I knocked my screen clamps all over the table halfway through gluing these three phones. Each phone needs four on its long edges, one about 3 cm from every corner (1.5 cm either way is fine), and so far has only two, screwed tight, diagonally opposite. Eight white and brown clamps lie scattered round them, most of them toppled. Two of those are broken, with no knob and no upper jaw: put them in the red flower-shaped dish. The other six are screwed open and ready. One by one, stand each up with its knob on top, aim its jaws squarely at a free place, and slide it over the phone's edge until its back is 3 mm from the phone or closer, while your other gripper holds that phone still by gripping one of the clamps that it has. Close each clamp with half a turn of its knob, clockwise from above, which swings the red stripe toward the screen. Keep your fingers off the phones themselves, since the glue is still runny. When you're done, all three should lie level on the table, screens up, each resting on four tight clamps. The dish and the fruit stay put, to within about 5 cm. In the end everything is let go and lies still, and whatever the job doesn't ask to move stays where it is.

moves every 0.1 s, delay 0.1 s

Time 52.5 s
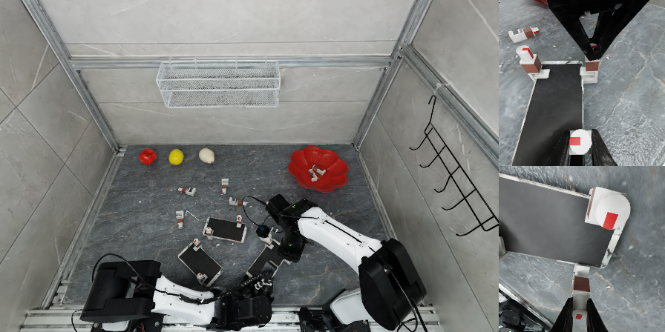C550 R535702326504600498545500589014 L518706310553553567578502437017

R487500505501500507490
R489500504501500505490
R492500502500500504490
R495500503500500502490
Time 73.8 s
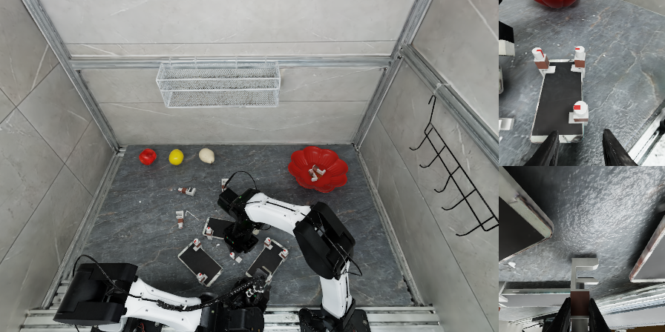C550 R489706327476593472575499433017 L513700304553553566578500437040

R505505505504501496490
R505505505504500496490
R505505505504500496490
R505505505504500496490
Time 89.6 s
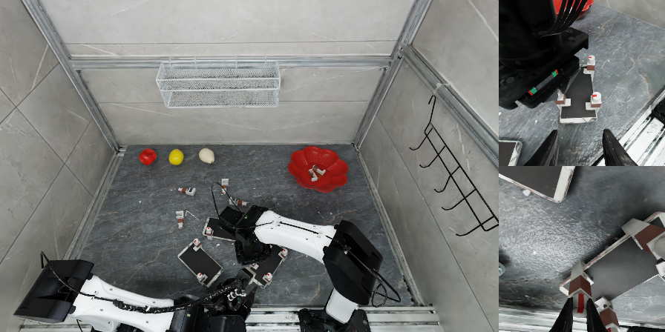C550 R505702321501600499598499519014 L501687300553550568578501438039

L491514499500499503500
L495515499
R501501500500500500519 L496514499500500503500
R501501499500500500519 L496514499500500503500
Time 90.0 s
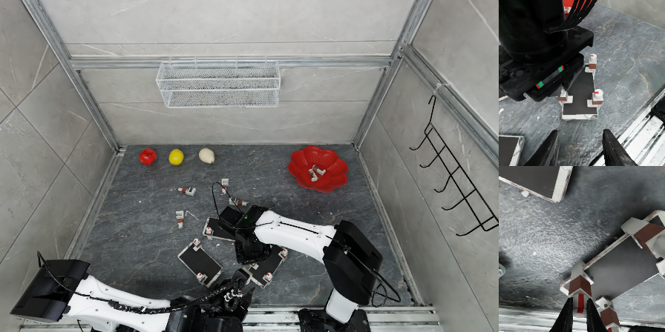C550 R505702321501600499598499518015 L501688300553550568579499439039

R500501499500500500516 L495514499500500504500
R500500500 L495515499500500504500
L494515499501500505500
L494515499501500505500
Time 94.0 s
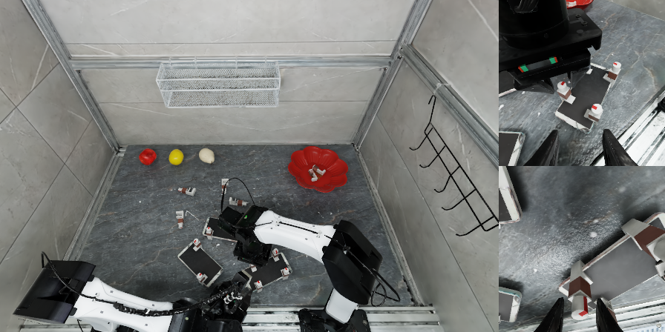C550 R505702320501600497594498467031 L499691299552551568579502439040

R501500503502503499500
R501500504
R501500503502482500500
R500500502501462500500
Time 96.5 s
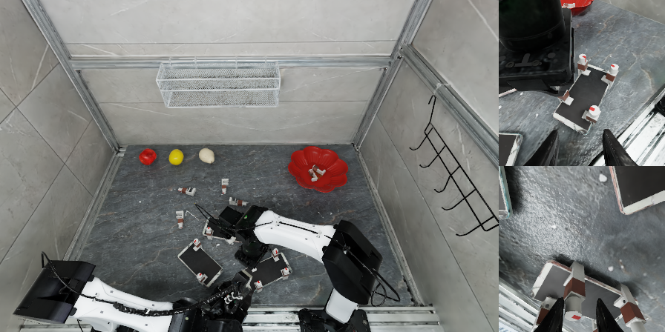C550 R505702322502600500563499578031 L502690298557550566577496437040

R498492495501541505500 L532493490495534476500
R500498494500530503500 L528502496503540481500
R501504494498519500500 L528506496510544485500
R501505494498510499500 L524516501513536494500
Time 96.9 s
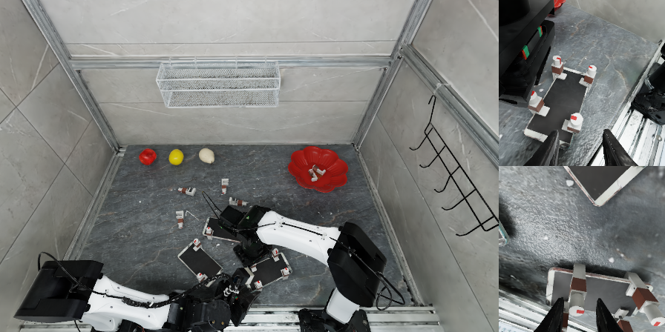C550 R505701322499600501584500555031 L507697301577544546557486419040

R501504494499506499500 L519520504513526500500
R501504494499503499500 L518505503511515500500
R501504495 L515496504509507499500
R501504495 L513488503506504497500
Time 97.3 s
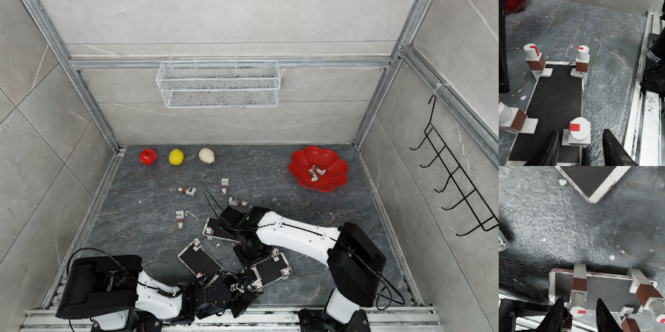C550 R504701321499600501586500552031 L510707303581546537543498410040

R501504495 L509488503503503496500
R501503496 L501496502502502498500
R501502498 L496501501
L496501501
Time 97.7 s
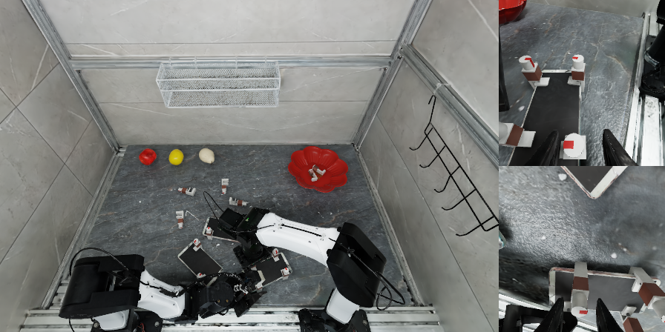C550 R505702320500600501586500551031 L512705303581545537541500409040

L496501501
L497499501
L497498501
L497499501
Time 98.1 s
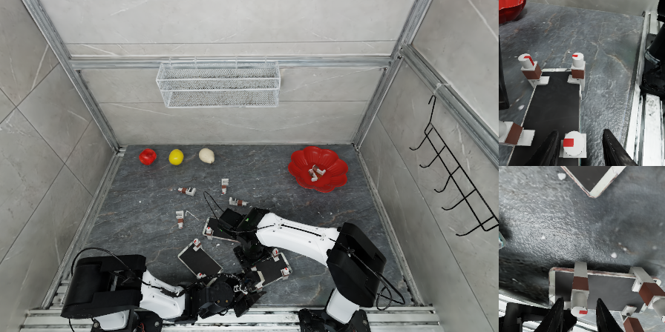C550 R505702320500600501586500551031 L512706303581545537541500409040

L497499501
L498499501
hold
hold
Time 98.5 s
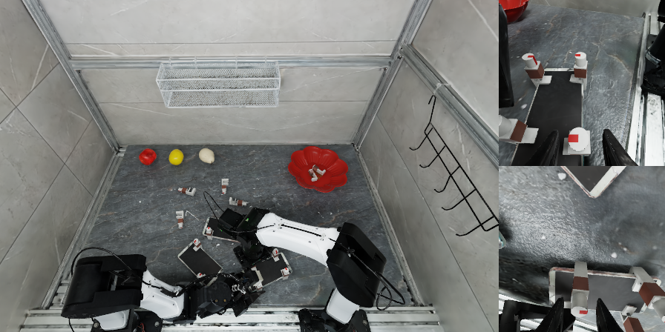C550 R505702320500600501586500551031 L511706304582543537541500409040

hold
hold
hold
hold
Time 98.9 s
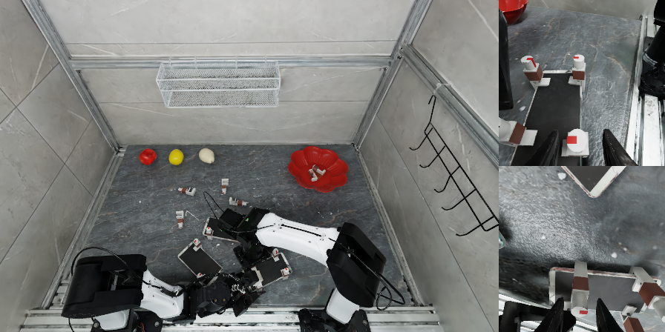C550 R505702320500600501586500551031 L511705303583543536540499408040

hold
L500501501499500501461
L500501501499500501461
L500501500499500501482
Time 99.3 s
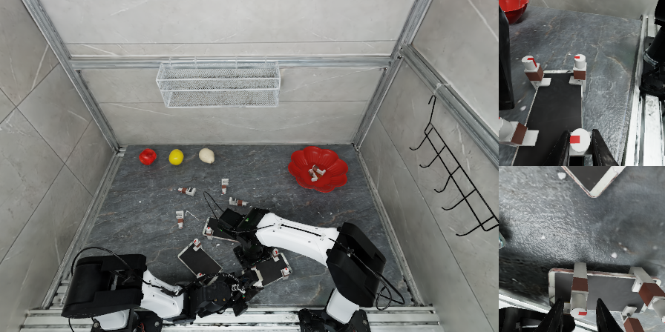C550 R505702320500600501586500551031 L511705304583543536540499409017

L500501499500500501485
L500501499500500501484
L500501499499500501484
R501499499 L500498500501499500490
R501498498 L500496500502499499490
R501498498499499500500 L501498503503496501490
R501498499499497500500 L501499506504492503490
R501498499500493500500 L501501509505487504490
R501498499500490500500 L501502512505482505490
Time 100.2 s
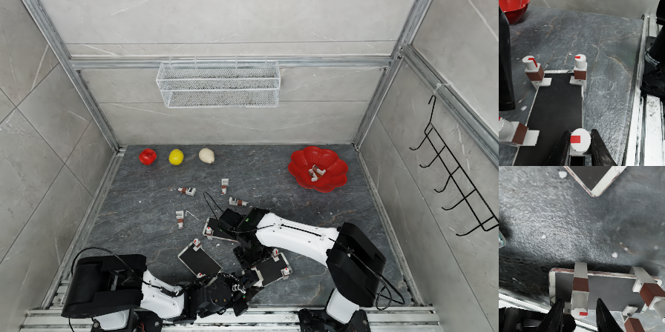C550 R505702320500600500585500552031 L512705304581543539543501410017

R501498499500487499500 L501502514505479504490
R501498499500484499500 L501502516504477504490
R501498499500482499500 L500503516504477503490
R501498499500481499500 L499503515504477503490
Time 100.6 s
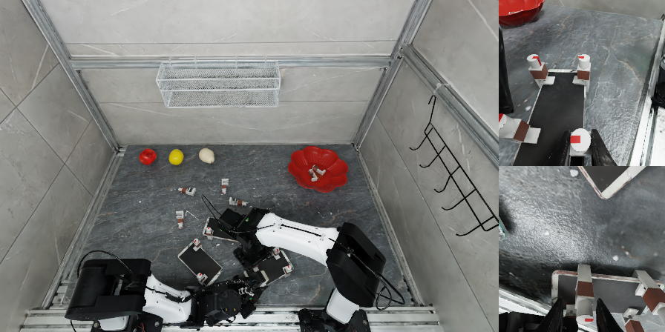C550 R505702320500600500578500563031 L515705305574544551556504417017

R501498499500482499500 L498503514503478502490
R501498499500482499500 L497502513503479502490
R501498500500484499500 L497501512502482502490
R501498500500485499500 L498501510502485501490
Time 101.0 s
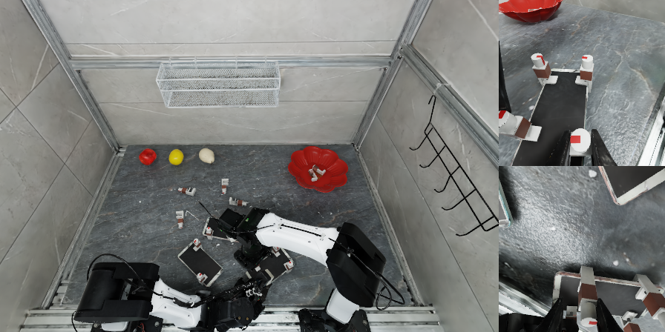C550 R505702320500600500567500574031 L517705306566544561567503426017

R501499500500489500500 L498500508501488500490
R500499500500491500500 L499499506501491499490
R500499500500494500500 L496499505501493498490
R500499500500497500500 L495499505502494498490
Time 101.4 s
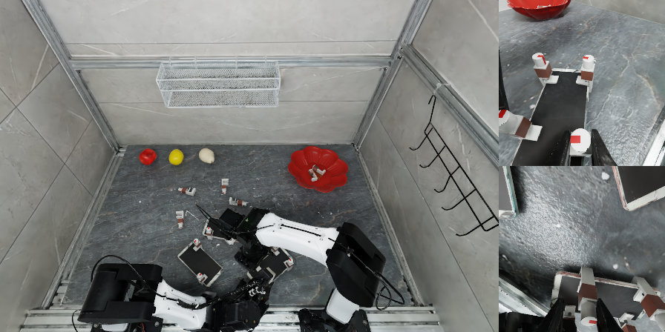C550 R505702320500600500560500580031 L518705307563545564571500430017

L495499506503495498490
L495499506503495498490
L495499505503495499490
L495499504503495499490
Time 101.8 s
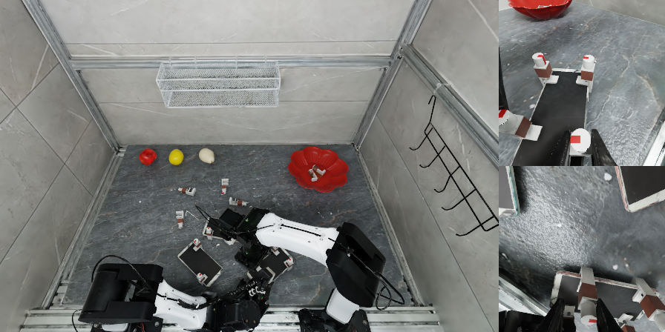C550 R505702320500600500559500581031 L518705307563544564571500430017

L495499504503495499490
L495499505503496499490
L496498504502496499490
L497498503502497500490
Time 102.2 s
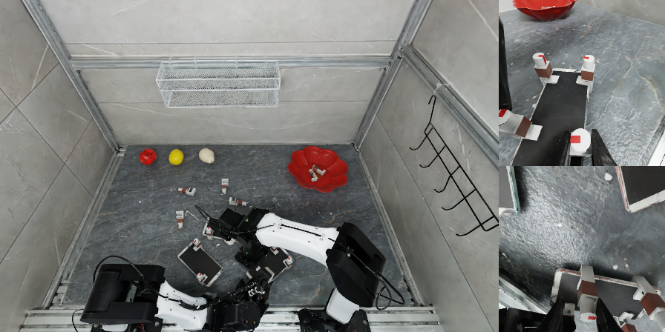C550 R505702320500600500558500581031 L517705307561543566573500432017

L499498502
L500498500
L501498499
L502498499
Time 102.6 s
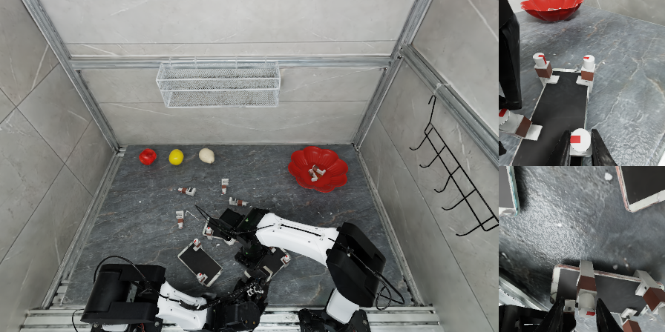C550 R505702320500600500558500581031 L516705308559542568575501434017

L502498498
L502498498
L502498498
L502498499
L502498499
L502498499
R500496503502500502500 L502498499
R500493506504500503500 L502498499
R500493506504500503500 L502498499
R500493505503500503500 L502498499
R500497505503500502500 L502498499
R501501504502500501500 L502498499
R501501504 L502498499
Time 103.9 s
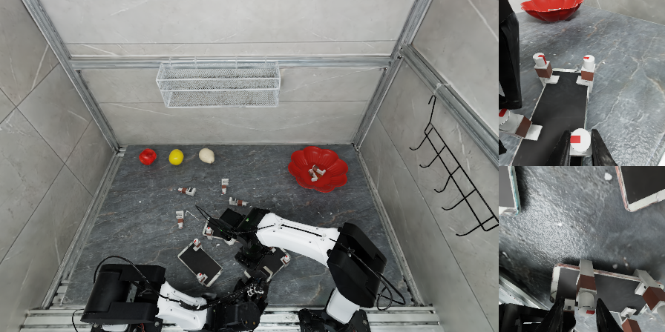C550 R505702320500600500558500581031 L516705308559542569575502434017

R501501504 L502498499
R501501504 L502498499
R501501504 L502498499
R502501503 L502498499
R502500502 L501498499
L501498499
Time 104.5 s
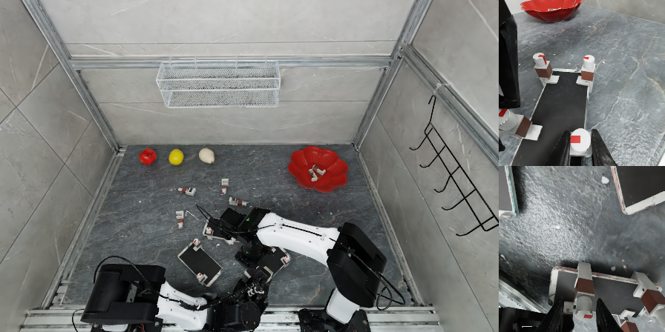C550 R505702321500600501558499581031 L516705308559542569575502434017

R500498501 L501498499
R500498500 L501498499
L501498499
L501498499
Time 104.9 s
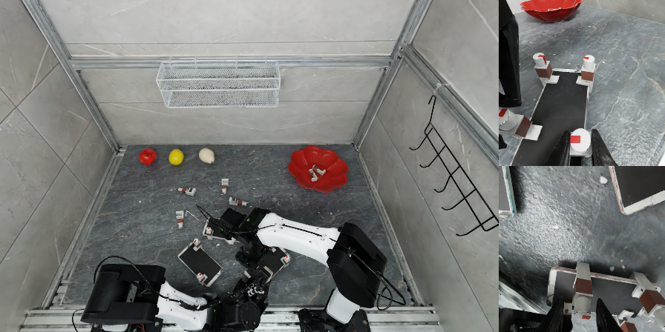C550 R505702321499600502558499581031 L516705308559542568575502434017

hold
hold
hold
hold
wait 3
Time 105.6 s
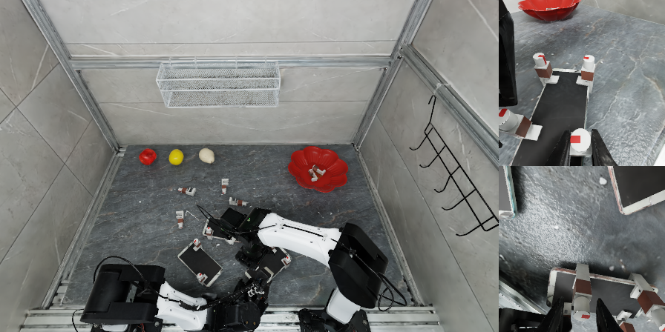C550 R505702321499600502558499581031 L517705308560543568574502433017

R500500500499500499468
R500500500499500499468
R500500500499500500486
R500500499499500500487 L500499502
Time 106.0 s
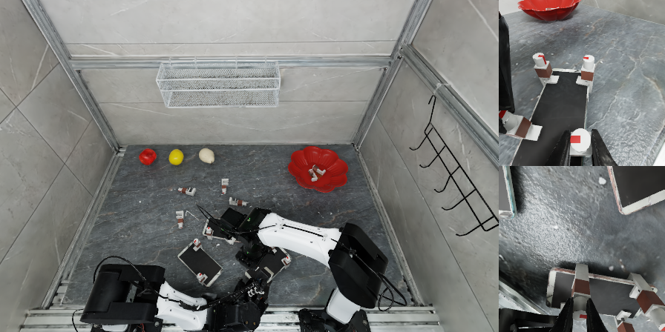C550 R505702321499600502558499581014 L517705308560543568574502433017

R500500499499500500487 L500499502
hold
R502500501500512499490
R505500502501524498490
R505500502501540499490
R505500502501552499490
R504500501501559500490
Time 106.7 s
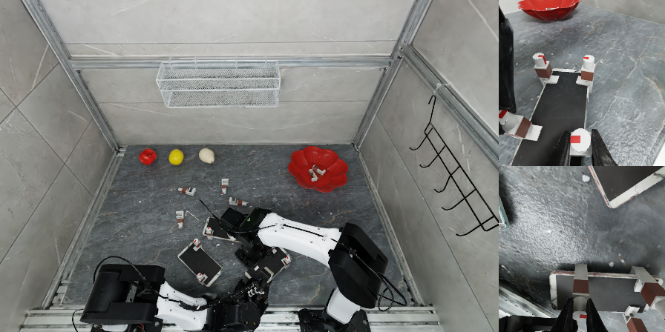C550 R505702321499600503578499562014 L517705308560543568574501433017

R504500501501563500490
R504500501501555500490
R503500501500548500490
R502500501500532500490
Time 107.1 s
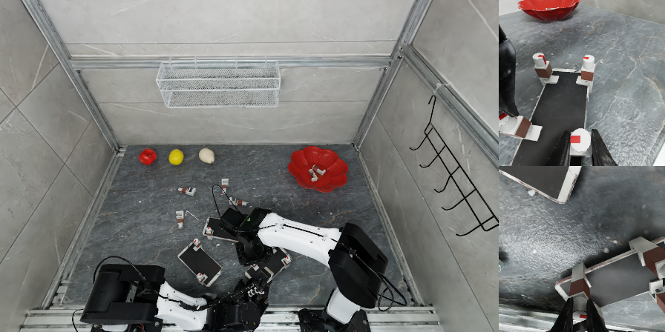C550 R506702322500600503599499515014 L517705308560543568574501433017

R500500501500520500490
R500500501501511500519
R500500501501506500519
R500500501500504500516
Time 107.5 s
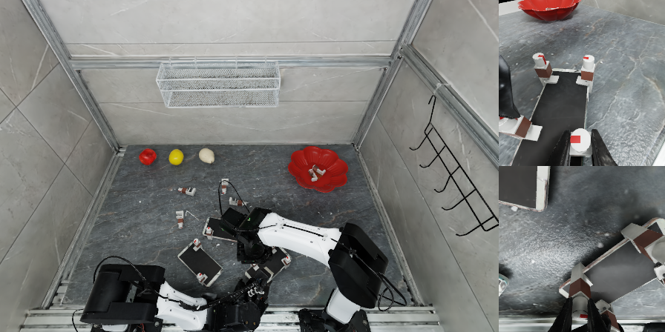C550 R506702321501600503600499500031 L517705308560542568574501433017

hold
hold
hold
R498500500500482500500
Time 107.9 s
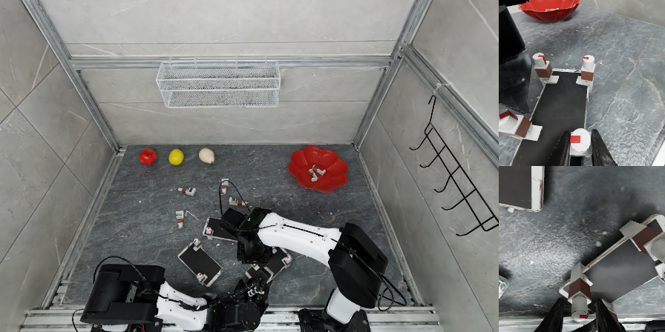C550 R506702321501600503600499497031 L517705308560542568574501433017

R497500499500463500500
R496500499500446499500
R496500498500437499500
R496500499500433499500
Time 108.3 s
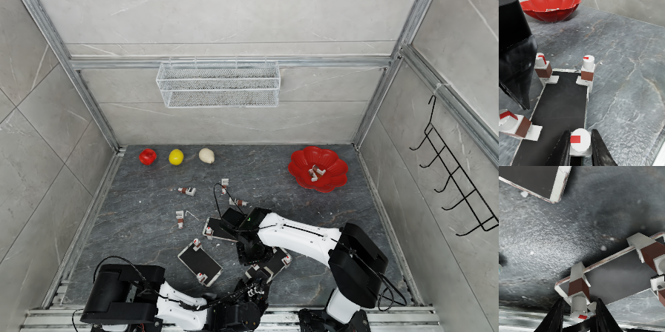C550 R506702321501600502594498534031 L517705308560542568574501433017

R496500499500431499500
R496500499500448500500
R496500499500466500500
R496500499500482501500
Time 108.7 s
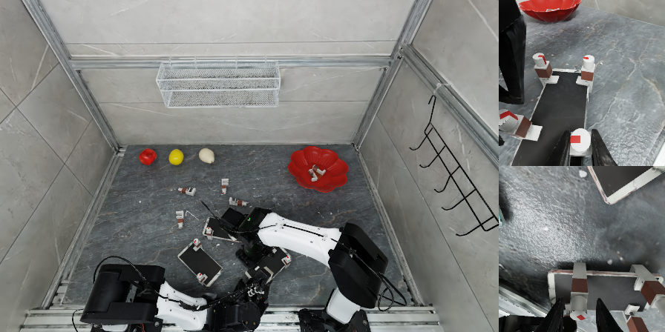C550 R506702321501600502565498576031 L517705308560542568574501433017

R496500500500490501500
R496500500500493501500
R496500500500495501500
R497500500500497501500
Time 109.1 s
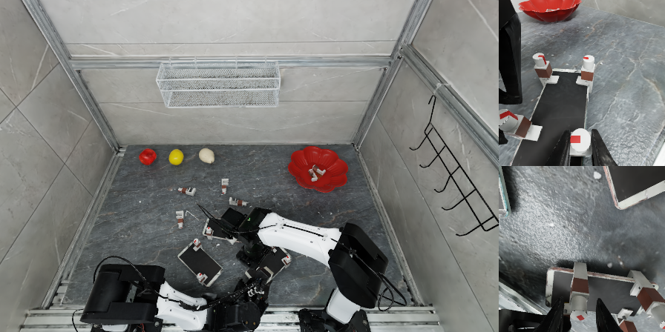C550 R506702321501600502559498580031 L517705308560542568574501433017

R497500501
R497500501
R497500501
R498500501
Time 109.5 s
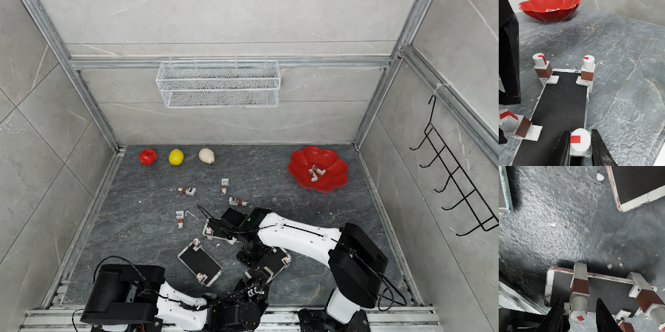C550 R506702321500600502558498581031 L517705308560542568574501433017

hold
hold
hold
hold
R500501500499500500469
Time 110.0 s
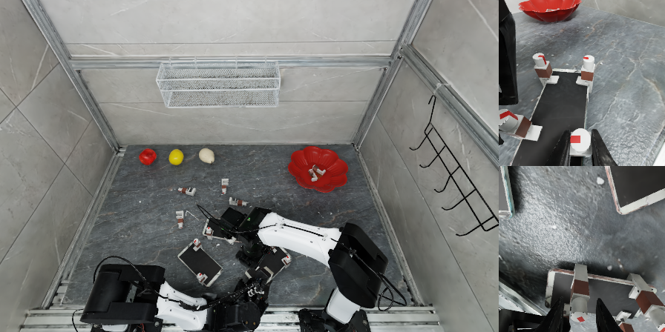C550 R505702321500600502558498581031 L517705308560542568574501433017

R500500500499500500469
R500500499500500500487
R500500499500500500487
R501500499500500500487
R501500499499514500490
R501500499499527501490
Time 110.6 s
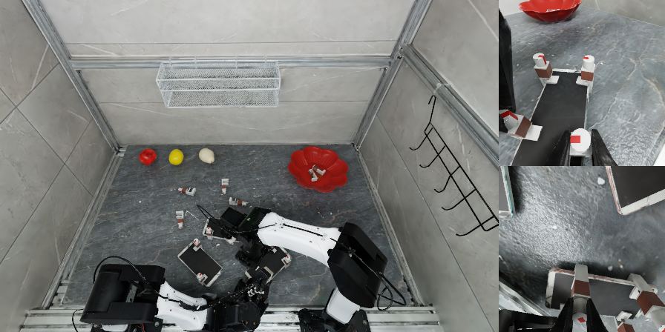C550 R505702321500600502560498580014 L517705308560542568574501433017

R502500499499544501490
R503500500499556501490
R503500499499555501490
R503500499499549500490
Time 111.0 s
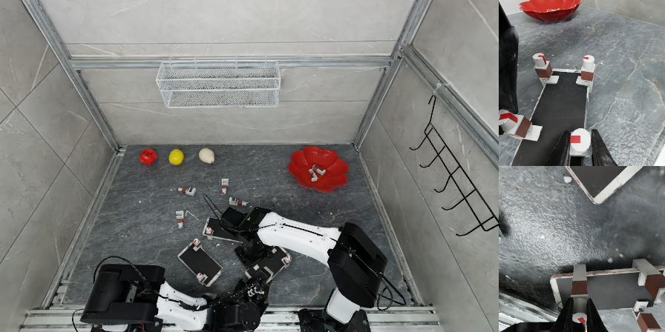C550 R505702322500600502588499548014 L517705308560542568574501433017

R501500499499533501490
R500500499499520501490
R500500498499511501490
R500500498500506500490
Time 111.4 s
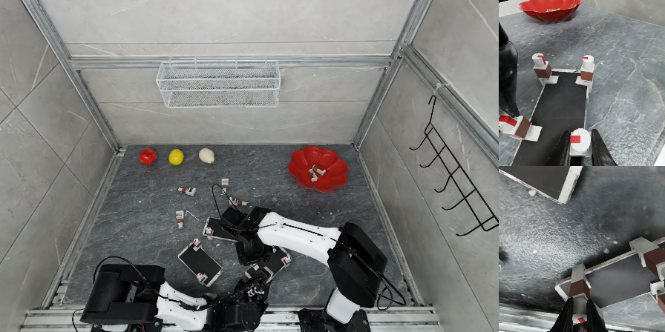C550 R506702322500600502597500524014 L517705308560542568575501433017

R500500499500504500490
hold
hold
hold
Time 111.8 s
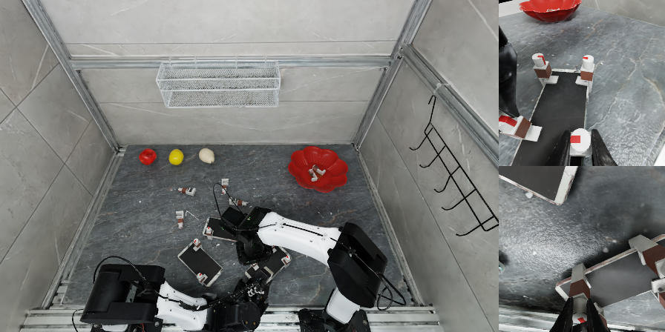C550 R506702322500600502598500521014 L517705308560542568575501433017

hold
hold
R500502499 L499504500
R500503498499500499490 L499508499500501502490
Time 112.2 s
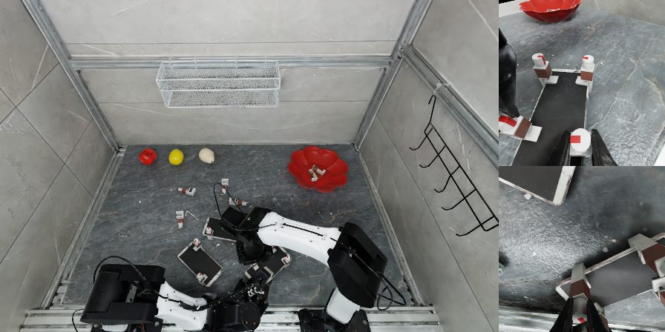C550 R506702322500600502598500520014 L517705308560542568575501433017

R501503498 L499508499
R501503499 L499508499
R501503499 L499504500500501501490
R501502499 L500501499500501500490
R500502499500498499527 L500500499500500500524
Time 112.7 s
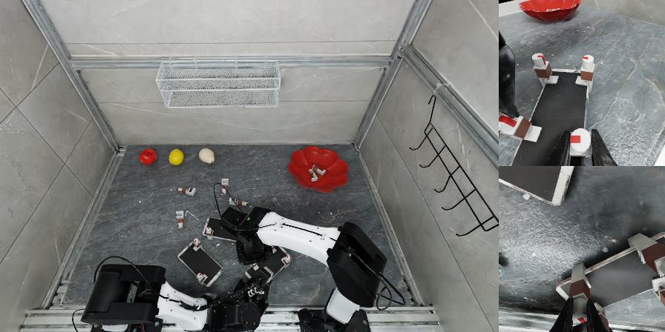C550 R506702322500600502598499519014 L517705308560542568575501433017

R500501500500498499527 L500499499500500501524
R502491500501498500522 L499499500500500501520
R504480500 L496504500
R502467504504498503500 L489505498500500505500
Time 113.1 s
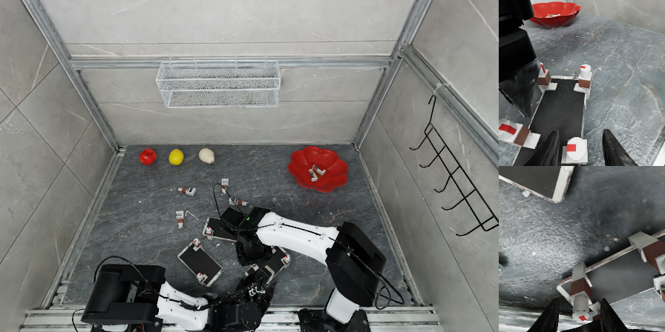C550 R505702321501600501598499519039 L518703308561540569575500434039

R500457507507498506500 L485503496500500508500
R494443521518491518500 L475499492499500509500
R490433533527485528500 L466498488499501511500
R486433539534478535500 L449492495497502511500
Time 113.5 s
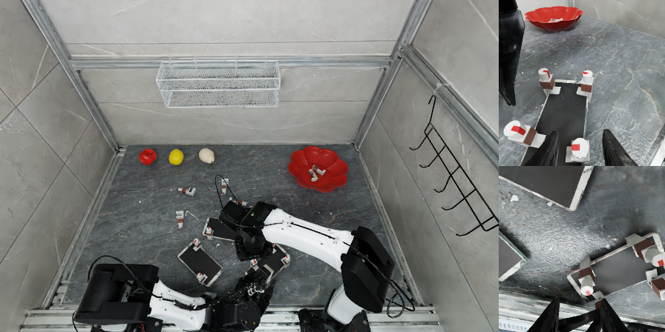C550 R503688325486598511596511525039 L516697307561538569575500434039

R484439541538473537500 L435489506495503512500
R482452538540468535500 L427487522495502514500
R479456537542465535500 L428488531495501515500
R479455539546462536500 L426500537494495519500
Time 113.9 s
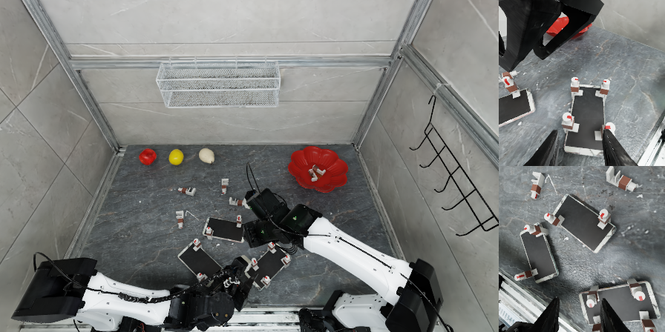C550 R502677334450581531581531550039 L498682314560537570577496436039

R479450538551461537500 L424511536493490522500
R482455538554460535500 L425520536490484520500
R485461535557461533500 L427522536487479517500
R490472529556465528500 L431526537485475512500
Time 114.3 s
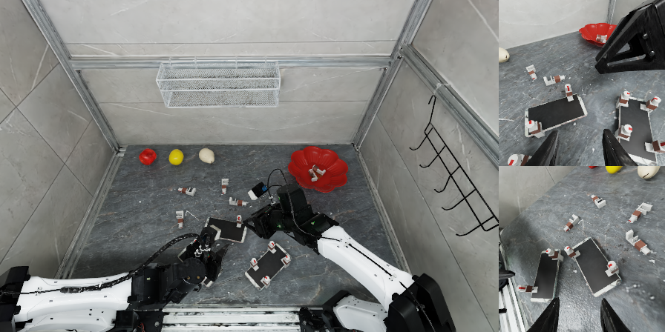C550 R501674347419548533551530581039 L476676330542543580588501453039

R494481522554468525500 L434527538485473507500
R496487514550474522500 L438541537484472503500
R498491512547479520500 L441553535484472501500
R500505510539486516500 L450560535486475497505
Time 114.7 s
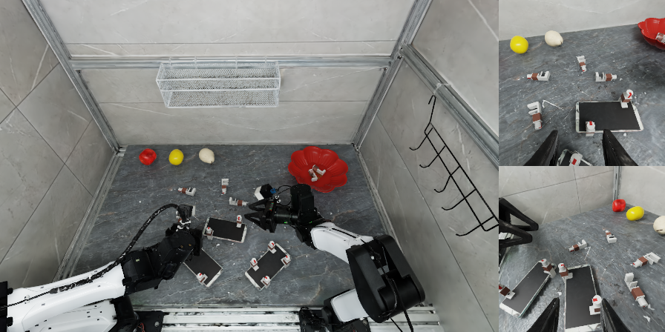C550 R500681354405521523526511596039 L456679346513550586599499486039

R502517511532491512500 L456563535489478494505
R503531509521497507500 L463558530492484494500
R504542508513501503500 L469552526494489494500
R504530506508502501500 L481544511494496498500
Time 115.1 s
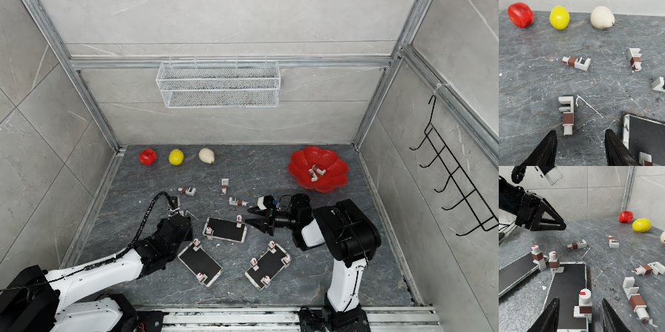C550 R499698357403513519519503598039 L440696358492556583599497512044

R503516507505502501500 L489539499492500502500
R504499506507502501500 L498528492492503503500
R504494505507502501500 L499522490492503502500
R504494504507502501500 L499520489492503501500
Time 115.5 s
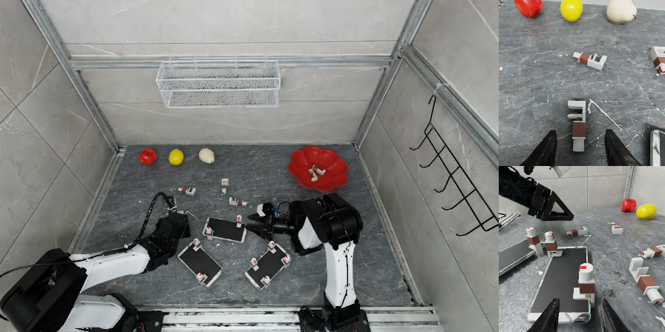C550 R500704357403514518519505598039 L438701361489556582599498515044

R504494504506502501500 L499520488492503501500
R504494504506502501500 L499520488492503501500
R504495504506502501500 L498520488492503502500
R504495504505502501500 L498519488492502502500
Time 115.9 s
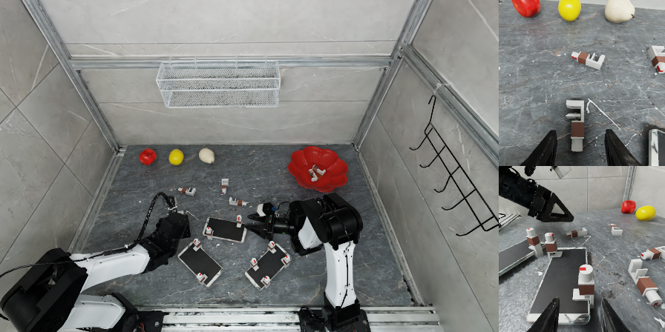C550 R500704357403514518519504598039 L438702360491557581599497513044

R504496504505502501500 L497516490494501502500
R504496503504502500500 L498511493495501502500
R503498502503501500500 L498506496
L499502499
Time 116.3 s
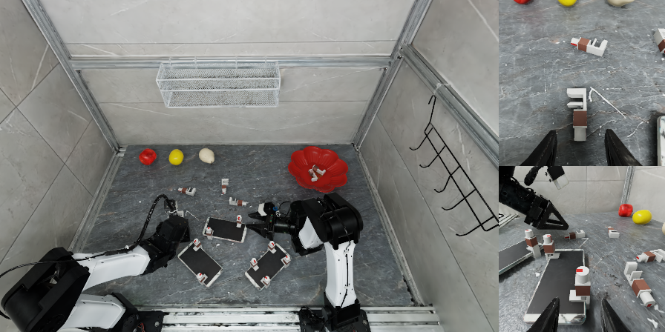C550 R500703357403512520520501598039 L438706358491562578599500511044

hold
hold
hold
L500498501
